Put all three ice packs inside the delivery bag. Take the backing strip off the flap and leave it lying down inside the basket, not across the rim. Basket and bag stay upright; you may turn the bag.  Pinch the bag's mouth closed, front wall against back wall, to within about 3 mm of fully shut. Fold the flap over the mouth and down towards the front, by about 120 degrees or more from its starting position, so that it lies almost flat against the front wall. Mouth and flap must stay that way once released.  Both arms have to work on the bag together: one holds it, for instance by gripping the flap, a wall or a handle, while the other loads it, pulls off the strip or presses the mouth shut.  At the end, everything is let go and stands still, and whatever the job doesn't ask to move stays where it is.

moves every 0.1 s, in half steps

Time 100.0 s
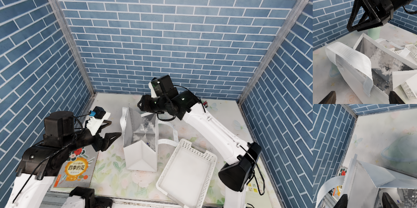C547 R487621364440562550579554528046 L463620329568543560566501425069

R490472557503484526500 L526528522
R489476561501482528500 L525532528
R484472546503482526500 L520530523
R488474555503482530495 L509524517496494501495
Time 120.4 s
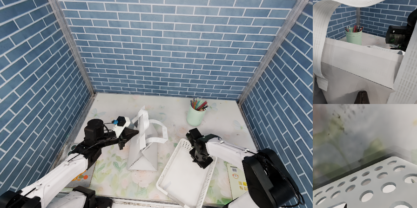C547 R563697326517598511558499419025 L481645341589521540541497409000

L505494505506498499500
L503494506506498499500
L503494506506498499500
L503494506506498499500
L503494504506498497500
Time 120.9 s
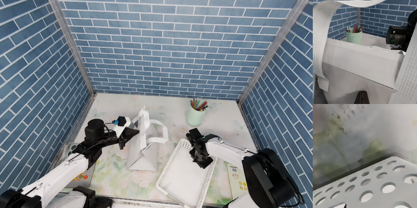C547 R563697326517598511558499418025 L482645342589520540541498409000

L503496504
L500496502
L500496502
hold
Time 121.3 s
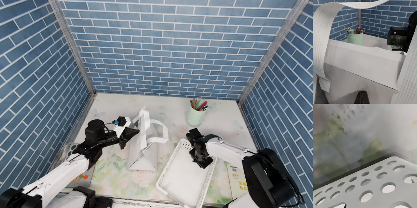C547 R563697326517598511558499418025 L482645342589519541542499409000

hold
hold
hold
R498468502
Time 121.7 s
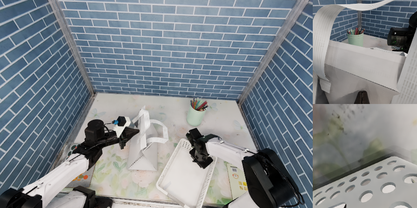C547 R563697326517598511558499418025 L482645342589518542543499410000

R498436502
R500406498498500500500
R501386496
R505382485496498501495
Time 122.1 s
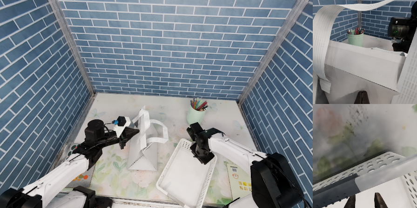C547 R562685328517598511558500418025 L482645342589518542543499410000

R509388474491498498495
R491390483496490511500
R473388495504482524500
R462390501510476535500
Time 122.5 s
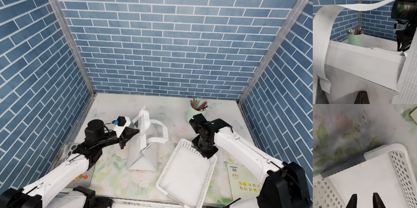C547 R560671328513598512559502419021 L482645342589518542543499410000

R458396504515474538500
R469428500509478529500
R483458495506486519500
R491478494502490510500
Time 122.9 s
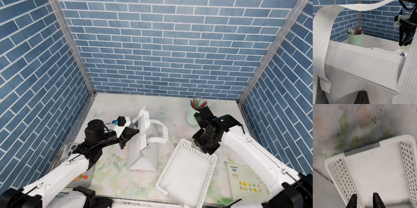C547 R555660329498598518565515426021 L482645342589518542543499410000

R495482497501494508500
R498482498503494506500
R498482500505496505500
R498482502505498505500
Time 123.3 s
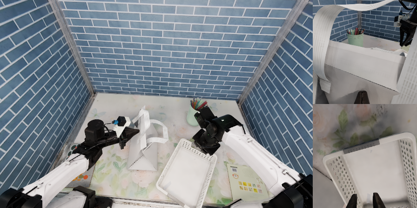C547 R555660328497599516567514427021 L482645342589518542542499409000

R499484504505498505500
R499488504
R498496502
hold
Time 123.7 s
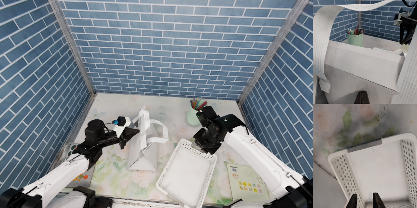C547 R555658329494598519567518428021 L482645342589518541542499409000

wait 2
R486480503506494509495
R472458505510486519495
R458438506515478528494
R448428506518472533500
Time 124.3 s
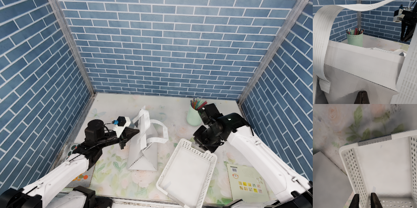C547 R551652330484596523569527433015 L482645342589518541542499409000

R443430502517468536500
R442432503517466538500
R440434505517466538500
R440432507519468535500
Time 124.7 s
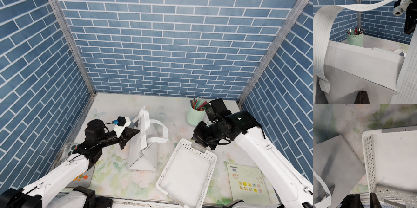C547 R544642329465590526572544446014 L482645342589518541542499409000

R435430512521468537495
R433426514523468536495
R428430517523468536500
R424430518523466536500
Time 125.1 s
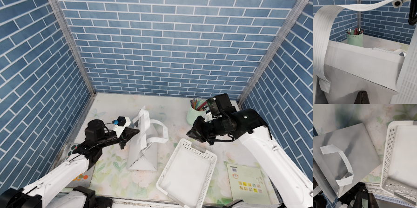C547 R536632330448580528570559461008 L482645342589518541542499409000

R417438525521466537500
R409446527519464537500
R398460531517460536495
R394468532514460534495
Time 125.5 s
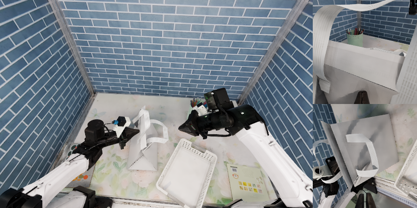C547 R525625333432569524565572475002 L482645342589518541542499409000

R392478532512460532500
R400486531511462528500
R415490526511468524500
R428494519510472521500
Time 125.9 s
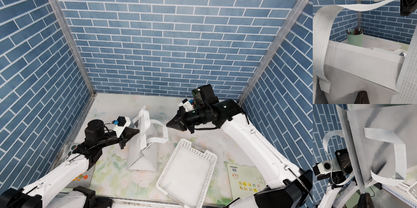C547 R513625337422561513560579486000 L482645342589518541542499409000

R440494515510476519500
R446496514509478517500
R450498513506480513500
R457500512506484511500
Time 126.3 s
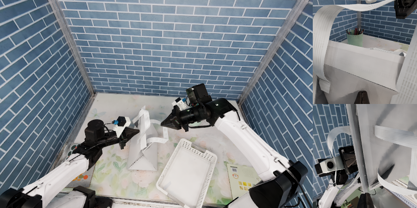C547 R507625338419558508557582492000 L482645342589518541542499409000

R461502511506486509500
R465504509504488509500
R465506509503488508500
R465508509503488508500
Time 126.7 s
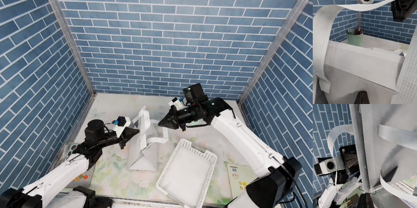C547 R504626338418557505556582493000 L482645342589518541542499409000

R467506508503488508500
R473504509503490508500
R477500508503492508500
R479500508503494508500
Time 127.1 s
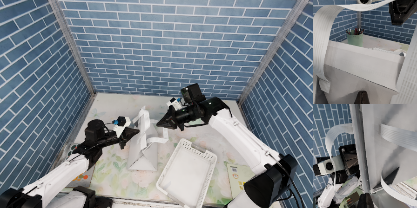C547 R503627338417556503556583494000 L482645342589518541542499409000

R479498508505494507500
R481500508505494505500
R483502505503496506500
R489502504
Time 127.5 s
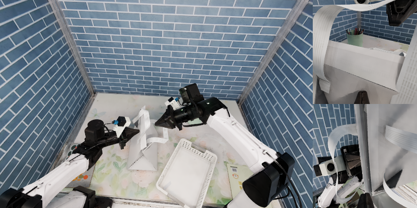C547 R501627339416554502554584497000 L482645342589518541542499409000

R494498501
hold
R502506498
R502506498
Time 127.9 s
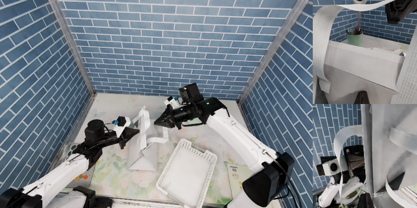C547 R500626340415553503553585498000 L482645342589518541542499409000

R502506498
R502506498
R502506498
R502506498
R502506498
R502504498
hold
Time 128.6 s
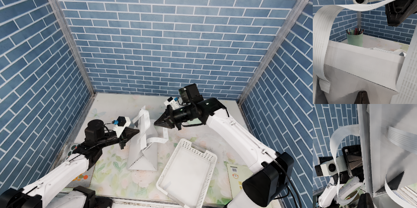C547 R500627339415553502553585497000 L482645342589518541542499409000

hold
hold
R478504502
R454508504
R438514507
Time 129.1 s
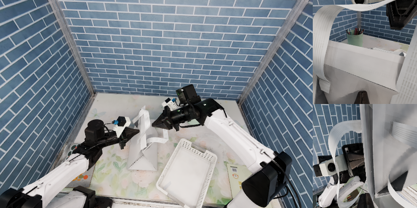C547 R497628337416554500554584497000 L482645342589518541542499409000

R436520518
R458524524504506499500
R478526526508506501500
R496532523508506501500
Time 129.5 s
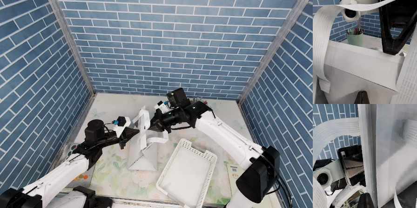C547 R490632338416554499554584496000 L482645342589518542542499409000

R503544518506504501500
R507550515504506499500 L504498497
R506560513501504496500 L506498497
R503548514504504497500 L504498497
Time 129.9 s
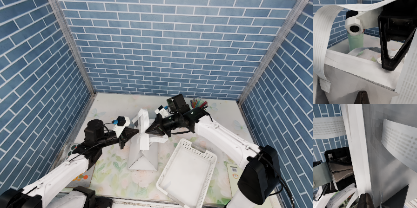C547 R491640337416554498554584495000 L482645342589519542543499410000

R497530519508504501500 L504498497
R491524520508504501500
R487520519508504501500
R487512517508504501500
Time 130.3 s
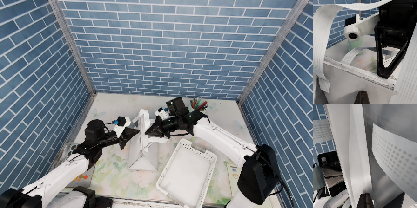C547 R490644338416554500554584496000 L482645342589519541542499409000

R484512515506502501500
R483512515
R483512515
R481508516
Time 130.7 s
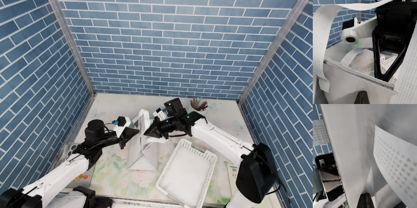C547 R488645338416554499554584496000 L482645342589519541542499409000

R481506516
R481504516
R481504516506504499500
R483504515506502499500
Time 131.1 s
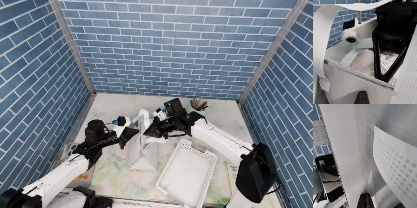C547 R488645339416554500554584495000 L482645342589519542543499410000

R482504513506502499500
R482504513506502499500
R482504513506502499500
R482504513506502499500
R484504513506502499500
R484504513506500499500
R496498511506500499500 L496498499
R510492510506500499500 L487498498
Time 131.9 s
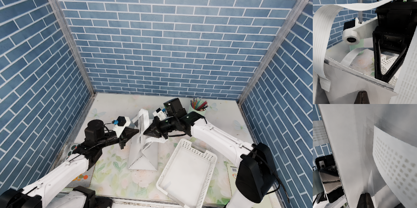C547 R488645339416554500554584495000 L482645343589519542543499410000

R526480507506500499500 L478498500
R542468507 L469496500
R555450500 L448494504
R561430499507500503500 L440492503
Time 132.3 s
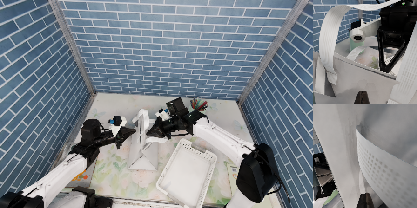C547 R493646339417556499556582493000 L476645343589518542543498410000

R554418496511498504500 L442488503
R536428495511496506500 L465486498
R529442493509496504500 L471480497504506501500
R527452493507496503500 L471480499504504501500
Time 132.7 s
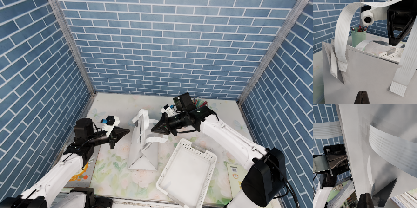C547 R497639339417555500555583494000 L470645343589519541543497410000

R530454497507498503500 L468480504
R528448499509498504500 L472480503
R526448497509498504500 L476480502
R524450496509498504500 L476482504
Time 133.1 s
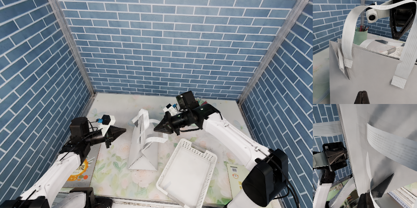C547 R500637339417556499556583493000 L466644343589519541543497410000

R522450496509498504500 L476482504
R524450498509500504500 L476484504
R520454498511500504500 L481486506
R516458497511498506500 L487490505
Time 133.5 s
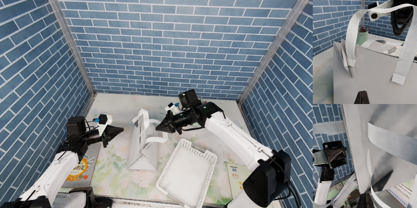C547 R502635338417556499556583493000 L463643343589518542543498410000

R512462498511498506500 L491492506
R510464500509498504500 L493492505
R510466500509500504500 L493490507
R510466500509500504500 L491490508
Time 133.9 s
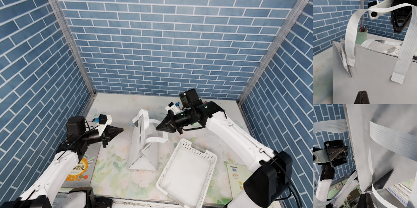C547 R503634338417556499556583494000 L463643343589518541542498409000

R508470501509500504500 L493490507
R504478499507500503500 L497494505
R502488500
hold
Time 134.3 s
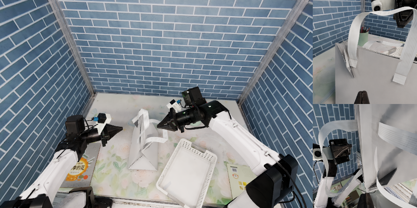C547 R504630338416554502554584498000 L462642344589518541542498409000

R500504502
R500504502
R498504502
R498504502
R498504502
R500504502
R498504502
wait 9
R500502502500500500540 L500500500500500500540
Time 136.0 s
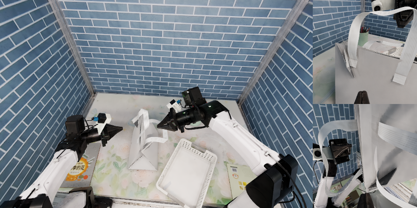C547 R504630338416554502554584498008 L462642344589518541542498409008

R500502502500500500540 L500500500500500500540
R500504502500500500528 L500500500500500500527
R500504500500500500505 L500500500500500500505
hold
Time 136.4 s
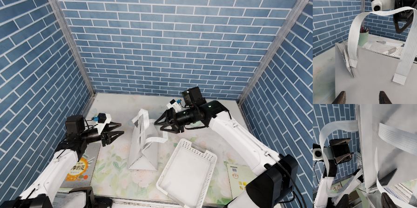C547 R504629338416553502553584498043 L462642344589518541542498409044

R500504500
R502504500
R502504498
R502504498
R502506500
R502504500
hold
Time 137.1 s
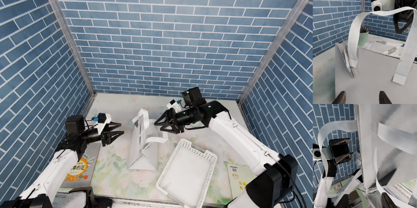C547 R504630338416554502554584498043 L462642344589518541542498409044

hold
hold
hold
hold
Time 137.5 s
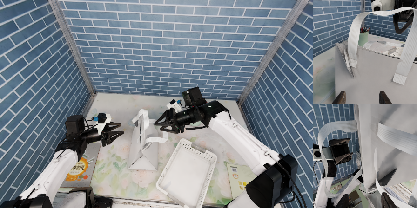C547 R504630338416554502554584498043 L462642344589518541542498409044

hold
hold
hold
hold
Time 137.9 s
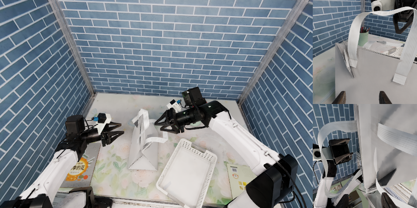C547 R504630338416554502554584498043 L462642344589518541542498409044

hold
hold
hold
hold
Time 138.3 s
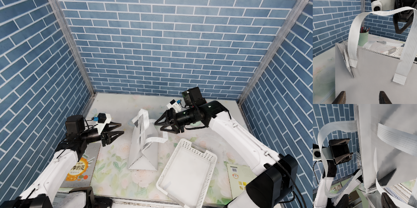C547 R504630338416554502554584498043 L462642344589518541542498409044

done
